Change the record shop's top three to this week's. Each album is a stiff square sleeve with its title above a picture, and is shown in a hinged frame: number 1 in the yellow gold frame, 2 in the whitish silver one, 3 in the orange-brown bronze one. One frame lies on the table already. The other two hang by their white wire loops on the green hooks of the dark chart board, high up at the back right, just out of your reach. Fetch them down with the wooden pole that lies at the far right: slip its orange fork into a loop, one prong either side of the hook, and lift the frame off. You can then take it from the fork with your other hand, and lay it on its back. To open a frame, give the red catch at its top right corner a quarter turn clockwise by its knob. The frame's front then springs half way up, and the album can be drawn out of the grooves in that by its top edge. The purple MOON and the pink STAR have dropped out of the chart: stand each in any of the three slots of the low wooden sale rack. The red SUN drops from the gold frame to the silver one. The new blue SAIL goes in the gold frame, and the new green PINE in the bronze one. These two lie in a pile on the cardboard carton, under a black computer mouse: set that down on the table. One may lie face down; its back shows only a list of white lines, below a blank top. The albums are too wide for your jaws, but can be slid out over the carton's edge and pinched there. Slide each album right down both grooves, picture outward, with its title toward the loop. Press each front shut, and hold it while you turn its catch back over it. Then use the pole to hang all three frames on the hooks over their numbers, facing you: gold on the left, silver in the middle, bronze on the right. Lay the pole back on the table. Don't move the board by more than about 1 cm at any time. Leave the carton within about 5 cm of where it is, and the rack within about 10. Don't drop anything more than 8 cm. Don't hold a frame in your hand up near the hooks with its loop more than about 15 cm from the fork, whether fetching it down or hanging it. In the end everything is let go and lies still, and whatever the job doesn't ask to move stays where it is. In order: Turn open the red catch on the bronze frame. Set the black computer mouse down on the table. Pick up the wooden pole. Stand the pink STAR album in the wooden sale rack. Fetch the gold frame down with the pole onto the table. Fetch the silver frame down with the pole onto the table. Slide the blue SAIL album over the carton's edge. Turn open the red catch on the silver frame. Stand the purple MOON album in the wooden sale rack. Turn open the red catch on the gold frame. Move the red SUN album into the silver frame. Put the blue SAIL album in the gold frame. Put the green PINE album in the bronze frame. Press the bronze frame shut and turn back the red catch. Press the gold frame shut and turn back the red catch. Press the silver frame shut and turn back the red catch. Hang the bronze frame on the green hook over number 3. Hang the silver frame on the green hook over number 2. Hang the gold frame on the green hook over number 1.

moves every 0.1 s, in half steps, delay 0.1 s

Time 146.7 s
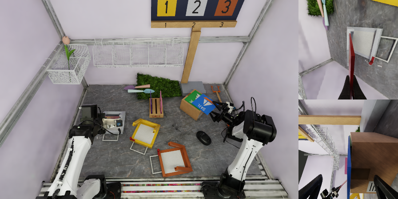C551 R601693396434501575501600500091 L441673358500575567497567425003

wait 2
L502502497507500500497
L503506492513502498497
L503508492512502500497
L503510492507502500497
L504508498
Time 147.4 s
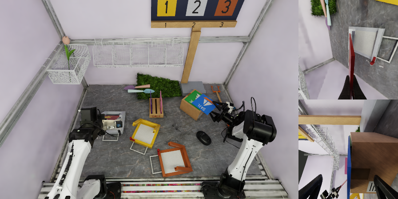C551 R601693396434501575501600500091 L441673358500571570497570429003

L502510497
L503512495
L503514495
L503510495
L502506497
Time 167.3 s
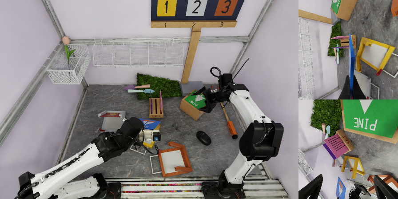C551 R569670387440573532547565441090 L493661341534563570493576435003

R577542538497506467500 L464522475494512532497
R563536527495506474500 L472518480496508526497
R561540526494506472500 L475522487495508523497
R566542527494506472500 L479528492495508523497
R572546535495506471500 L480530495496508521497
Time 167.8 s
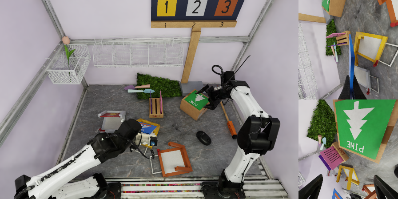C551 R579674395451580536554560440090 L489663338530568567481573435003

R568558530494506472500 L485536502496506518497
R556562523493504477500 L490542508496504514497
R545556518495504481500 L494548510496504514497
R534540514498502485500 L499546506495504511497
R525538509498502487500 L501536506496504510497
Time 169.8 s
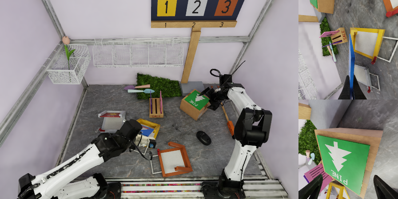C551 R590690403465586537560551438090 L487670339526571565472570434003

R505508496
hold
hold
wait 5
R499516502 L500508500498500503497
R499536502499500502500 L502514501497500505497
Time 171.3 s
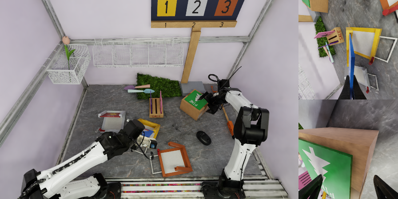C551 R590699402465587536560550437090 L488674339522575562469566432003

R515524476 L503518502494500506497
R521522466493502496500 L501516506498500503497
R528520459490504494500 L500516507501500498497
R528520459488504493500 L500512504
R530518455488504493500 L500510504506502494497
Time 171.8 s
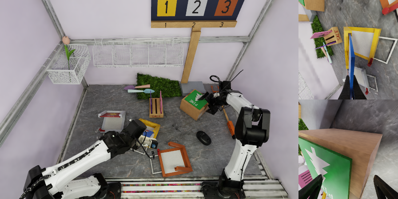C551 R591700403462584540560555441091 L488678341521576561469564430003

R528518454485504493500 L499502506511502490497
R528518451485504493500 L497500508512502489497
R526518450485504493500 L499494506510502492497
R524518449485504493500 L501490506506502494497
R524518449485504493500 L502490504
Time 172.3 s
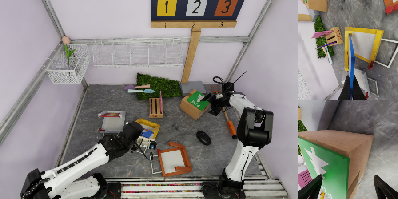C551 R595700401463583541560555442091 L488680341524573564472569433003

R521518452484504495500 L502492501
R516518456484502495500 L500494500
R513518461484502495500 L501496498
R510518461484504495500 L501496498
R510518461484504495500
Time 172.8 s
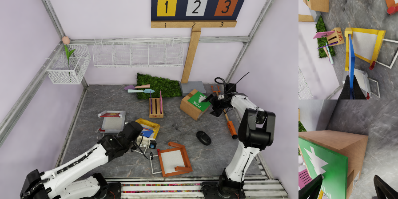C551 R597700399463583541560555442091 L488679342525572565472569434003

R510518461484504495500
R508518465484504495500
R505518470485502498500
R503518476487502499500
R501518479489502498500
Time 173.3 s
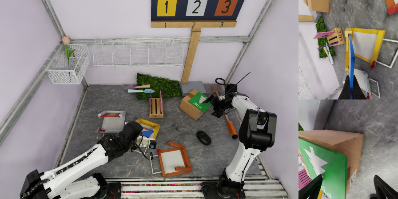C551 R598699397465585540560553440091 L488679342525572565472570434003

R500518481489502498500
R501518484489502498500
R500518486491500499500
R498518487491500499500
R498518487491500499500
R498518487491500499500
R498518487491500499500
R498518487491500499500
R498518487491500499500
R498518487491500499500
R498518487491500499500
R498518487491500499500
R503518483491500499500 L500504504503500499497
R506518478491500499500 L501508510504502500497
R504498479491500499500 L504516517
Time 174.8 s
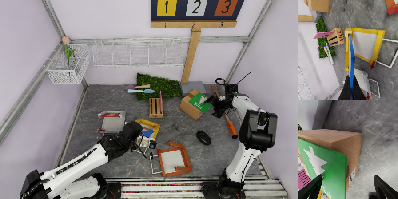C551 R598699396465585539560552440091 L488679342526572565472570434003

R502478482491500499500 L507520523
R497460489493500500500 L511524528
R494442499 L514528530
R491446511 L514530530
R490450524512498503500 L516530531
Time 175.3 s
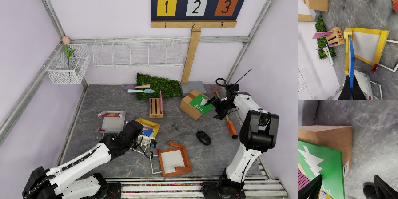C551 R599698390468590530560544433091 L489683345525571566471570435003

R487452537520496505500 L517534534
R486452541523496505500 L518536535
R487452544525496506500 L517538537
R487452544525496506500 L517540537
R489454545525496506500 L517540537
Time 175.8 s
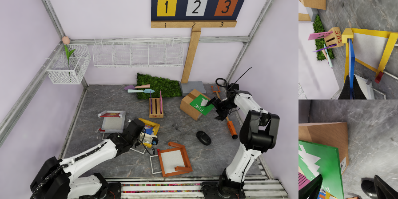C551 R600698388469591526560541431091 L491689351525571566471570435003

R491458541523498505500 L518538532
R492466535520498505500 L513530525
R493474526516498505500 L512526519
R494482517511498502500 L511524516
R496488510506500501500 L509524515
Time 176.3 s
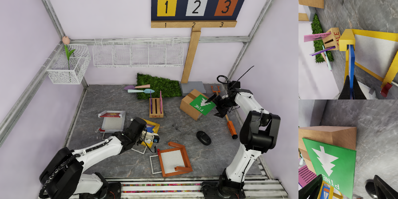C551 R599693392467588533560547435091 L493694356525571566472571435003

R498496503 L508522514
L506522513
L506524513
R499504497 L506526513
L505522510
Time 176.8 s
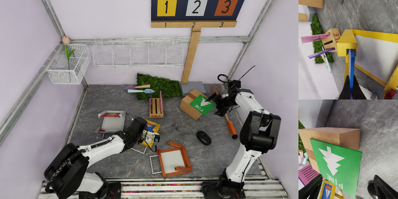C551 R599692394466587536560549436091 L494696358525570566472571435003

L503518507
R501504498 L501514503
L502514501
L502514501
L500512500
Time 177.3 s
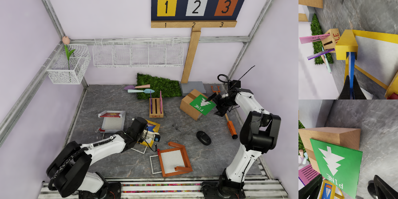C551 R599692394466587536560549436091 L495698359526570567472571436003

L500510500
L498506499
L499504497
L499504497
L499504497
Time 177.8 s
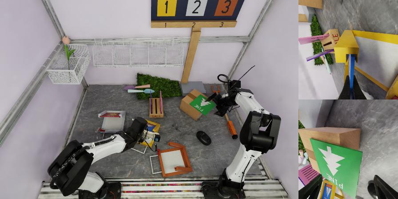C551 R599692393466587535560549436091 L495699360526570566472571436003

L499504497
L498504496
L499504497
L499502497
L498504496
L499504497
L498504499
R500502500511500509500 L498502499
R502502501522500521500 L498502499
R500502500535498531500 L499502497
R502488508544500535500
R500472519552498537500
R494464525557496538500 L497502498
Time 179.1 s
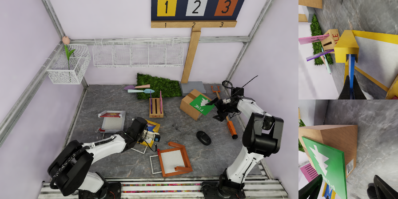C551 R599697390456579543551561440091 L495699360526570566472571436003

R494462525557496538500 L497502498
R495464520557496538500
R495460520557496538500
R496458521560496537500
R496456521561496535500
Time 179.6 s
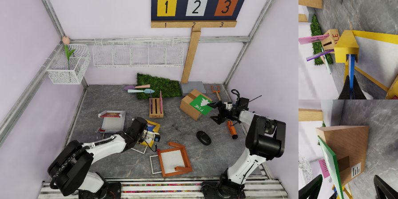C551 R599698391442554561533584457091 L495699360526570566472571436003

R496460521559494534500
R495470520553494533500
R494476517550494533500
R493474512551494532500
R493468507552494530500
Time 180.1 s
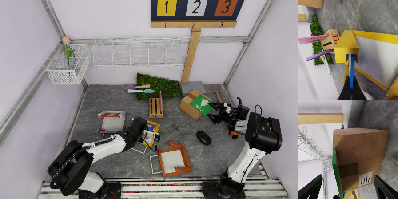C551 R598698395435523572512597479091 L495699360526570566472571436003

R494460501543496517500
R494456494534496509500
R495458490527496502500
R495472490519496500500
R496490488510496499500
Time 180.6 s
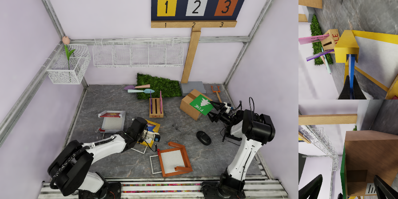C551 R598694397434503575501600496091 L495699360526570566472571436003

R496500488506496499500
R496504491
R500504493
R500504496
R501502498
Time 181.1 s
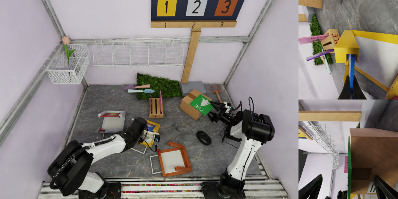C551 R597693396432501573501600500091 L495699360526570566472571436003

R504502500
hold
hold
hold
hold
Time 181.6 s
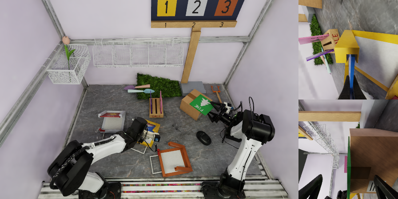C551 R598693395432501573501600500091 L495699360526570566472571436003

hold
R499500502500500500460 L500502500500500500540
R499500502500500500460 L500502500500500500540
R499500502500500500460 L504496505504500498540
R499500502500500500460 L513478517510500492519
R499500502500500500460 L514476518510500492511
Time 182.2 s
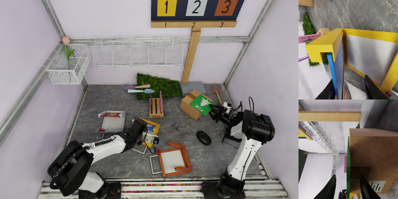C551 R598694395432501573501600500032 L493702357523574563469567433053

R499500502500500500478 L514476518510500492500
L514478516510500492500
L512482515509500494500
L508486510505500496500
L506492506
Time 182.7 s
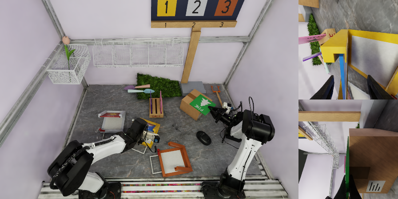C551 R598694395432501573501600500003 L494700359526571566471570435059

R497474493 L495476485
R492450486 L488458467
R481434462498500503497 L481438451501500498500
R470422442498500503497 L479430440501502498500
R459434430497500505497 L485440448500504500500
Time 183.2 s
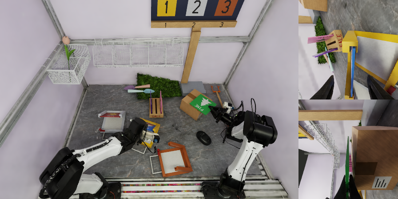C551 R596689392432501573501600499003 L494691355529567568472574439059

R453452428495498509497 L491452461499504502500
R449464431492498509497 L501456472500506500500
R444466435491500511497 L512456484504508498500
R441460440494500510497 L524448491510512495500
R439458443494502510497 L533442499514516492500
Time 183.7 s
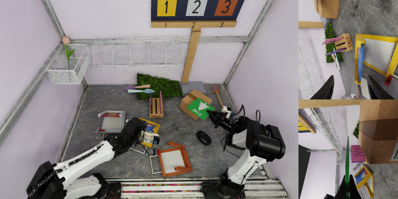C551 R586681378430502572497600495004 L495679351535563570472578443059

R459472463495502509497 L524456499510512495500
R456474473492504509497 L533452504514514492500
R448476477490504513497 L544450509516518489500
R429470470487504513497 L555442513521522485500
R453474480491506511497 L546456510517518487500
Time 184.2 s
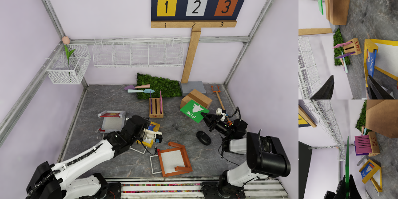C551 R574675370428501569493599492004 L500672352542556572471583452059

R455478496489508510497 L551460513517518487500
R450484509485508512497 L557458514518520486500
R431478509485506512497 L566454519521522485500
R456472510492508509497 L551460513517518487500
R464464525496512510497 L554460515518518486500
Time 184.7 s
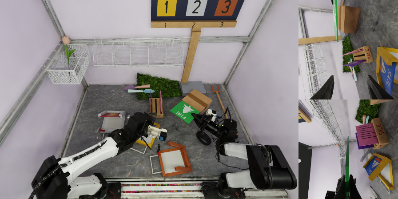C551 R559672367426502567489598485004 L509667356552546572472589463059

R465464534495512511497 L556464516518518486500
R455464535495508511497 L557468519518520486500
R461470532495508509497 L553468514517518487500
R477480526495508509497 L541468509515514488500
R491486518496508507497 L536468510515512488500
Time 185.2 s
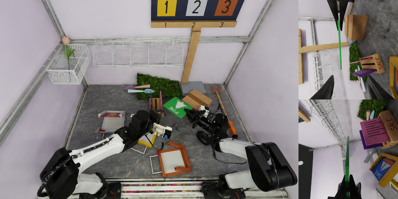C551 R550667372427501568486598483004 L517664359561537570474593473059

R500488512499506506497 L533476511511510490500
R503486507500506504497 L530482512510510492500
R500482504 L529486511507508493500
R500482504 L525484509507508493500
R499480502 L523486509506506494500
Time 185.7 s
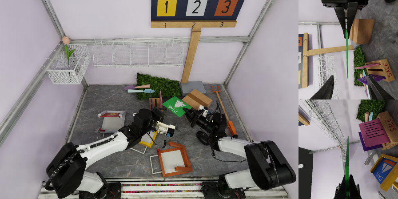C551 R549668374429502570485597481004 L522663362565531569477595479059

R501480503 L523486509506506494500
R500484500 L519488507506506494500
R501486498 L514488504505504496500
R499488497 L509488501502504497500
R499492497 L507490500
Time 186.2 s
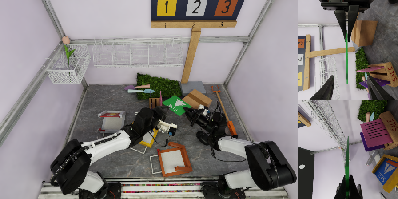C551 R549667374429501571483597481004 L525662363567529568478596481059

R500496500 L506490501
L506494499
L504496500
hold
hold
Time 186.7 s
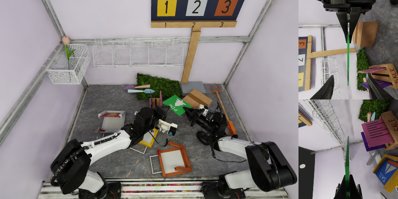C551 R549666374429501571483597482004 L526661363568528568479596482059

hold
hold
hold
L509500508503500499500
L517500518
L523502524504502498500
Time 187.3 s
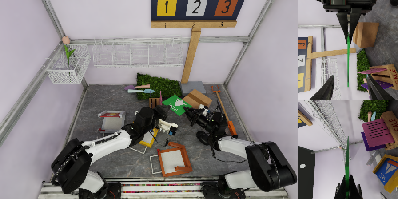C551 R549666374429500571483597482004 L527661364569527567479596482059

L523502524
L515502514
L512500515
L510498514
L512500515
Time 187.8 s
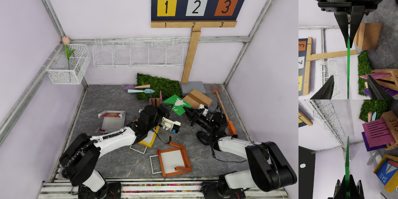C551 R549666374429500571483597483004 L531662367570526567480596483059

L510504514
L510506514
L510506514
L507504511
L503502507
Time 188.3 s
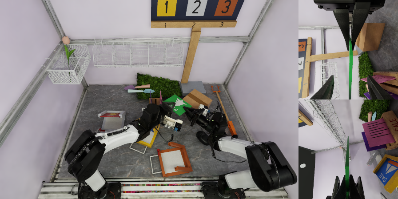C551 R549666374429500571483597483004 L534663370570526567480597484059

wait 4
L499502502
hold
hold
L499502502500500500460
L499502502500500500460
L499502502500500500460
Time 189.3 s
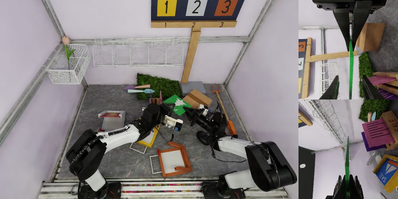C551 R549666374429500571483597482004 L534663371570526567480597484030

L500500500500500500480
L500500500500500500494
hold
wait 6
R501502498499500502538
R500502500499500502538
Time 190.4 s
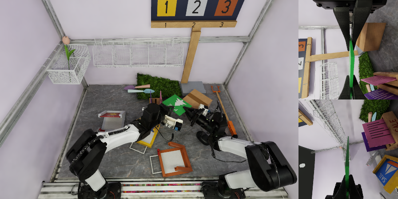C551 R549666374429500571483597483003 L534663371570525567480597484003

R498502499500500500524
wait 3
R521500478
R542500455
R552500443
R553502434498498496500
